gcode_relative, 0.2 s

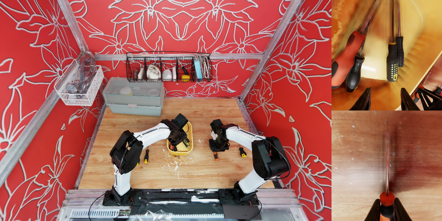R 259 -237 25, 2 0 -100, 1 -100 0, 17. L 300 -16 84, 20 -33 -92, 45 -80 39, 42. Camera -142 77 892, 65 0 -76, -1 -100 0

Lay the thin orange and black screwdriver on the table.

T1 G91 G1 X-0.4 Y-0.7 Z-0.4 A0.0 B0.0 C0.0 S0.0
T2 G91 G1 X-0.2 Y-0.2 Z-0.4 A0.0 B0.0 C0.0 S41.9
